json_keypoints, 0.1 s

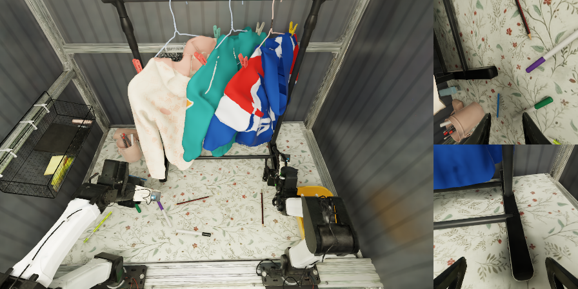R 390 -323 84, 90 -8 -43, -12 -99 -5, 92. L 262 227 156, 48 -23 -85, -84 17 -52, 33. Camera -125 -58 889, 64 0 -77, -2 -100 -1
{"right": {"points": [282.3, -313.3, 135.8, 396.6, -268.1, 86.7, 383.5, -378.7, 81.1]}, "left": {"points": [204.7, 254.9, 257.9, 239.6, 231.8, 142.4, 284.2, 222.5, 170.0]}}

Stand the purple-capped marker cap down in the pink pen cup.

{"right": {"points": [282.4, -313.3, 135.9, 396.7, -268.1, 86.9, 383.6, -378.7, 81.2]}, "left": {"points": [190.5, 231.2, 250.8, 212.6, 223.2, 130.1, 257.6, 202.5, 151.8]}}
